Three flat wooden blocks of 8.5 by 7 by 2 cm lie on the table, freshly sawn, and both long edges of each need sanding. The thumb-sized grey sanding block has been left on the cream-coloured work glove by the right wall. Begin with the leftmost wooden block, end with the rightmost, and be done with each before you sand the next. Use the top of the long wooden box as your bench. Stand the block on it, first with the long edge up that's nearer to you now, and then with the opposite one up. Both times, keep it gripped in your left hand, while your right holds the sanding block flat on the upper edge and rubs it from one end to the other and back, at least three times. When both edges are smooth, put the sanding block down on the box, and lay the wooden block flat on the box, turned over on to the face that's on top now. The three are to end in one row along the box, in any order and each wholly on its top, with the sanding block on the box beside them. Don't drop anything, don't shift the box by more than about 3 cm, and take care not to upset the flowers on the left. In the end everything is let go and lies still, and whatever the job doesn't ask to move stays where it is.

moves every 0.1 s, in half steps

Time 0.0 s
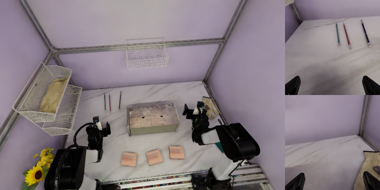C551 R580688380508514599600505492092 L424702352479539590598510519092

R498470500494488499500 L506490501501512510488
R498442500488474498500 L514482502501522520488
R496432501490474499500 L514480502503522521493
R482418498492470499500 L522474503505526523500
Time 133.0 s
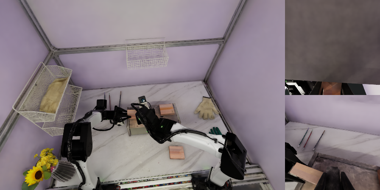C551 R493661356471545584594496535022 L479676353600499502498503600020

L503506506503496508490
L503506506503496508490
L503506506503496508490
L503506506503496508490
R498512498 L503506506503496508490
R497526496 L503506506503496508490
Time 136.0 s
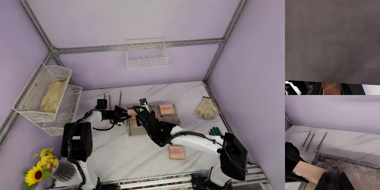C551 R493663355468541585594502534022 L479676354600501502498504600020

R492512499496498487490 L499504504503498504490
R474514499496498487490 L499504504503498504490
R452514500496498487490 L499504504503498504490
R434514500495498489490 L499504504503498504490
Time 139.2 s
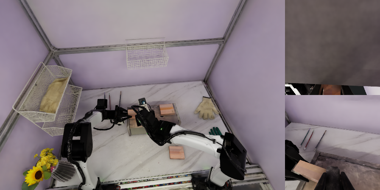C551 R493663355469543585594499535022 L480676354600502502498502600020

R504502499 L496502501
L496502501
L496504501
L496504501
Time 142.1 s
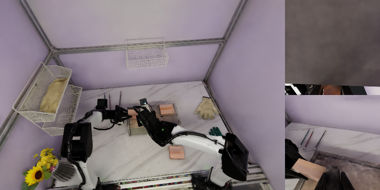C551 R494663355469543585594499535022 L480676354600503502498501600020

R500520502 L496502501
R477522503 L496502501
R457522503 L496502501
R433522502 L496502501
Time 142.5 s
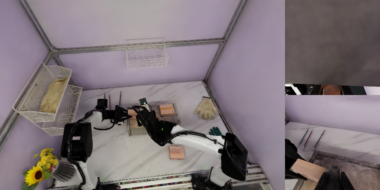C551 R493663355471544585594497534022 L480676354600503502498502600020

R415522503 L496502501
R405522500 L496502499
R404522498498498504490 L496502499
R412522495495496505490 L496502499
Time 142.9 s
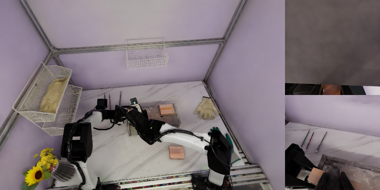C551 R483663356474543586594493532022 L480676354600503503497502600020

R420520494495496507490 L496502499
R440520492495496507490 L496502499
R454522494497494510490 L496502499
R478524495497496510490
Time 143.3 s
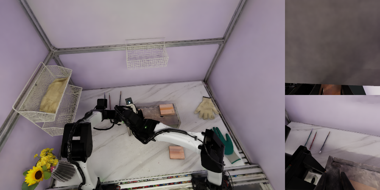C551 R478663356474544586594493532022 L480676354600503503497502600020

R491524495497496510490 L496502499
R513526496497494510490
R529526492497494508490 L496502499
R547526492496494503490 L496502499
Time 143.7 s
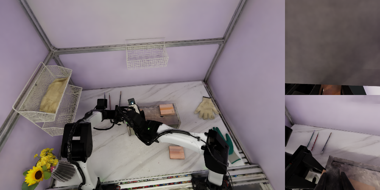C551 R481663355470542586594498534022 L480676354600503503497502600020

R555524495 L496502499
R546524500 L496502499
R540522501497500496490 L496502499
R534520502497500494490 L496502499
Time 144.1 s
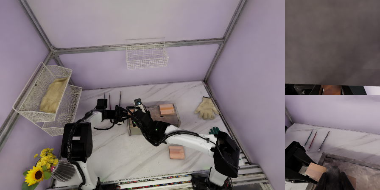C551 R487663355468543585593499536022 L480676354600503503497501600020

R532518502497502494490 L496502499
R530518502499502494490 L496502499
R526516503 L496502499
R526508503 L496502499
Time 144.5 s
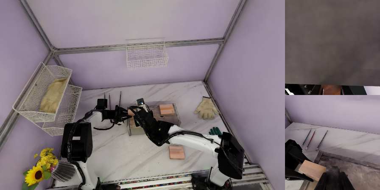C551 R491663355468543584593499536022 L480676354600503503497501600020

R526502503 L496502499
R522502503 L496502499
R516502502 L496502499
R508502501 L496502499
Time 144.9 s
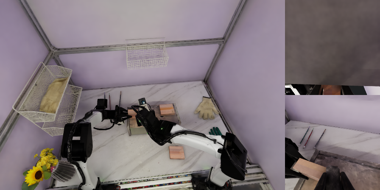C551 R493663355469545584593497536022 L480676354600503503497501600020

R504502502 L496502499
R504502502 L496502499
R504502502 L496502499
R504502502 L496502499
L496502499
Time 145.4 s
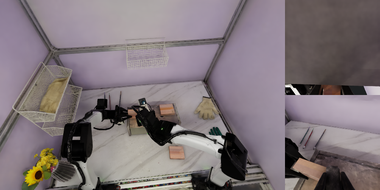C551 R493663355469544584593497536022 L480676354600503503497501600020

L496502499
L496502499
L496502499
L496502499
L496502499
R506494499 L496502499
R513486496 L496502499
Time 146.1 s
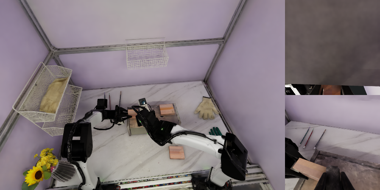C551 R494663355469544584593497535022 L480676354600503503497501600020

R526476487 L496502499
R537468478 L496502499
R545484461499502504490 L496486499
R546502451501500506490 L496470499
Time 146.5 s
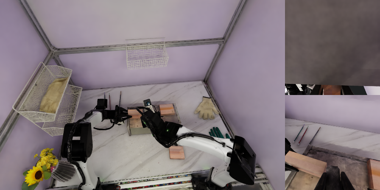C551 R502663352474546585594493532022 L480676354600503503497501600020

R525502461501500508490 L496470499
R510516471502498512490 L496472499
R493520477504498519490 L496472499
R490518481504498519490 L494474499
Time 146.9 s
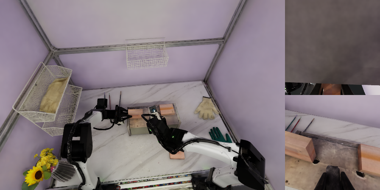C551 R510673347479550584594488531022 L480676354600504503497503600021

R477510491505496523490 L494474499
R466496502509496527490 L494474499
R463500503509496527490 L498474500
R463494503507496523490 L498476498503502494490
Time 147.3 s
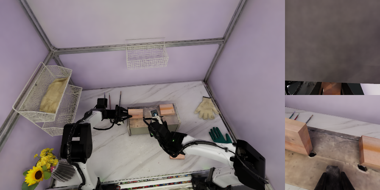C551 R512678346478548585595489530022 L480676354600506504496504600021

R461496505505496521490 L498478498505502495490
R461500505503496521490 L498478498505502493490
R465506504504496519490 L498478498505504493490
R466508502502496516490 L498480498505504493490
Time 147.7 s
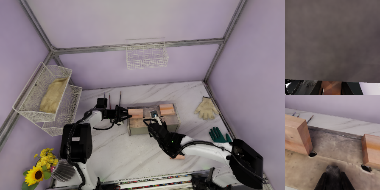C551 R511680347478547585595490530022 L480675354600507504496505600021

R465504504504494517490 L498482498505502493490
R463502503504494519490 L498482498507504493490
R465504504502494516490 L498482498507504493490
R466506502500494514490 L501484496507504493490
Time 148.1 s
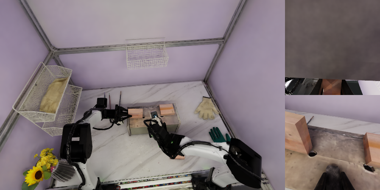C551 R510681347477545586595492530022 L480675355600507504495505600021

R467506502500494512490 L501484496505504493490
R468506500498494512490 L503486494503504492490
R470506500498494512490 L503486494503504492490
R470506498498494512490 L503488494501504494490
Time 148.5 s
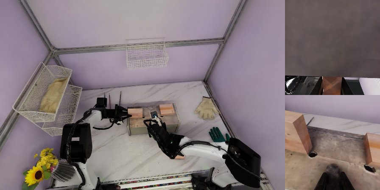C551 R510681347477545586595492530022 L480674355600506504496503600021

R470506498498494512490 L502490496
R470504498499494510490 L502492496
R472504496497492510490 L502492496
R476504495497492508490 L502494496
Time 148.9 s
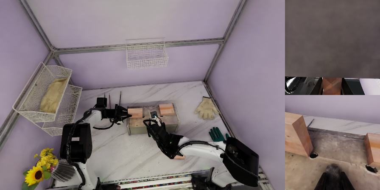C551 R509681348476543587596495529022 L480674355600506504496503600021

R482504496495494505490 L502492496
R484504496496494503490 L501494496
R486502496496494501490 L500494498
R486502496496494499490 L500494498
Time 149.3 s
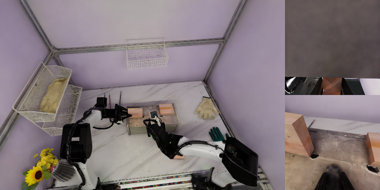C551 R508681348476543587596497528022 L480674355600506504496503600021

R488504497496494499490 L501496496
R491502495496494499490 L501498496
R495502495
R495502493
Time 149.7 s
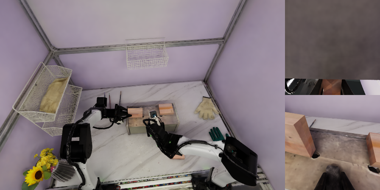C551 R508681348475543587596497529022 L480674355600506504496503600021

R497504494
R497504494
R499504496
R497504496
R497502496
R497502496
R497502496
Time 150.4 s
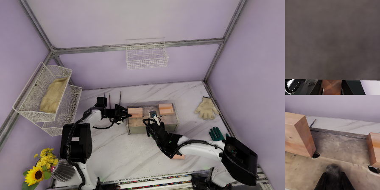C551 R507681348474544586595497530022 L480674355600506504496503600021

R499502496
R499502496
R499502496500498500540
R499502496500498500540
R500500498500500500540
R517494510506510497533
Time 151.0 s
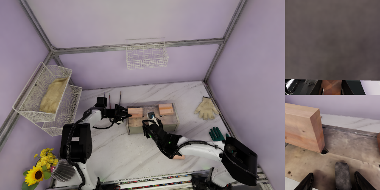C551 R504682346467546583593500537071 L480674355600506504496503600021

R523494513506512497528
R526496515506514497513
R526496515506514497500 L500496498
R525496513506514497500
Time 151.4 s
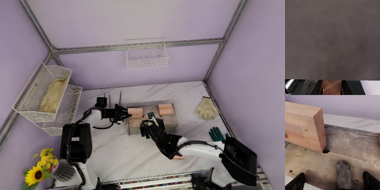C551 R504683346468546583593499536091 L480674355600506504496503600021

R521496511506512499500
R516486502504508499500 L500496498
R513476496
R510456483 L500488498504502497490
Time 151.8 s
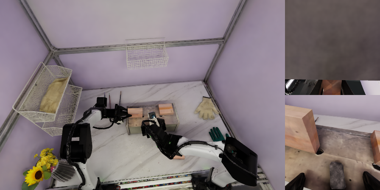C551 R507682347473545585595496532091 L480674355600506504496503600021

R512436471 L500478498508502497490
R511408463499492504500 L500460498517502496490
R507384459499482508500 L500444498525502495490
R504382468495468507500 L500420498537502495490
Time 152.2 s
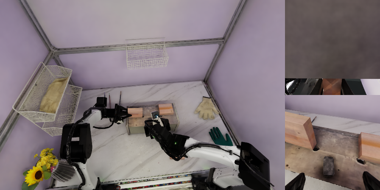C551 R511674342473547584594494533091 L480673355600506504496500600021

R501398474491456505500 L501398496545504494490
R499426480488444498500 L501408494585504495490
R497444479487438494500 L501428494622506495490
R489446474487432494500 L501454492649508499490
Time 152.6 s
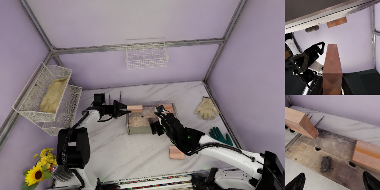C551 R516666342461554574587495549091 L480664355600504505497464593021

R486436470488430497500 L501472490661508500490
R484430468490428499500 L501474492671508502490
R486428466492426499500 L499468492679508503490
R487428462494426499500 L508464485641508502490
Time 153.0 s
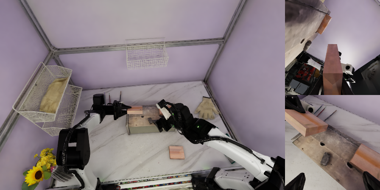C551 R519660343447562558572497569091 L480665355600503505500413549021

R489432460494424497500 L517464478599510500490
R487438460493424495500 L534466468565512498490
R489448460493424493500 L547468460547516498490
R491454459493426493500 L565472450538518499490
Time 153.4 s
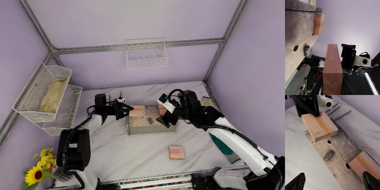C551 R521653343437567539551497586091 L485664352600503500503403524021

R494458455495430495500 L567472450534518498490
R491462457496442499500 L553472460533514498490
R481478459496452501500 L544472469531510498490
R472490464498462504500 L535476476527506497490
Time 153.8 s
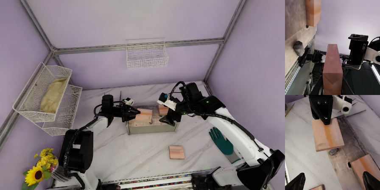C551 R522651340435572523531498595091 L494663346599502490504401516020

R469492474499470506500 L531478478524504499490
R468488480501476508500 L529478479522502499490
R468480484503478510500 L524476485522500499490
R468476484504480513500 L520478488522498499490
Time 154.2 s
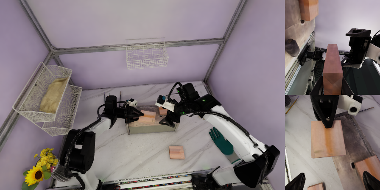C551 R521655339436575517526500597091 L498663343599502485504401513020

R468474486504480513500 L519478492520498499490
R468474486504482513500 L519480492520496499490
R467476488504482513500 L519480492520496499490
R467474488504484513500 L517482494518496498490
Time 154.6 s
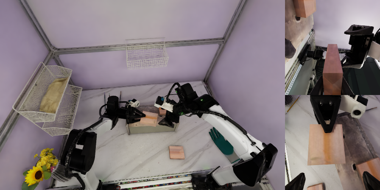C551 R520656339436575515523500597091 L501662341598502482504401510020

R471470488504484513500 L510480499516494500490
R473468489504486513500 L506482503516492500490
R473468489504486515500 L503482504514490500490
R475466489504486515500 L503480506516490500490
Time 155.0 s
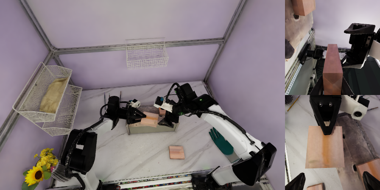C551 R520656339435575515522500598091 L501662340598502481504401510020

R475466489504486515500 L503480506516490500490
R477470491504488513500 L505484507514490500490
R483480492503492508500 L505492509510490501490
R491492495501496504500 L504502513506490501490
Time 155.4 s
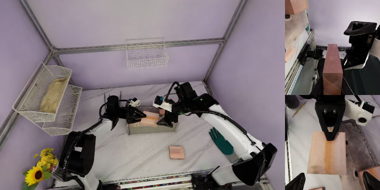C551 R517652337431571512517500599091 L501659339598501480502400503020

R496496501 L504506517502488502490
R499498504 L504508519499488504490
R499498504 L503506521498488504490
R501498504 L503506521498488504490
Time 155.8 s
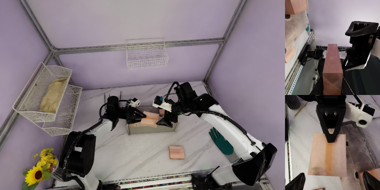C551 R516652337430571512516500599091 L501660339598502481502400503020

L504504519500490502490
L502502514500492502490
L501502510
L501502506
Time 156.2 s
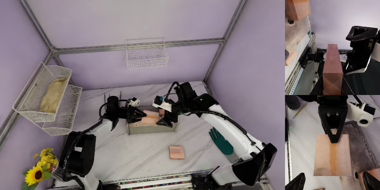C551 R516652337430571512516499599091 L502660341599503485503400503020

hold
hold
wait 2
R496506501
R490512503
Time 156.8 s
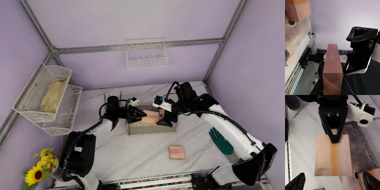C551 R516652338430570512516499599091 L502660341599503486503400503020

R479520503
R473530503
R475534503
R481538504494506497500
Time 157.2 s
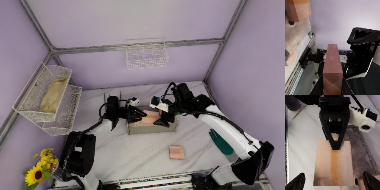C551 R512653338429569513515497599091 L502660341599503486503400503020

R485536504494506497500
R488536502494506497500
R488534502494504497500
R488536502494504497500
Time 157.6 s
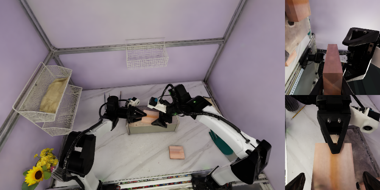C551 R510655339429569513516497599091 L502660341599503486503400503020

R488536500494504497500
R492532499495504495500
R496526499495504495500
R500522500495504495500
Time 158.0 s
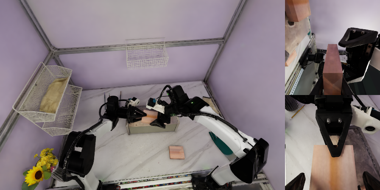C551 R508657339429569513516497599091 L502660341599503486503400503020

R502520498494504497500
R502520498494504497500
R502520498494504497500
R502518496494502497500
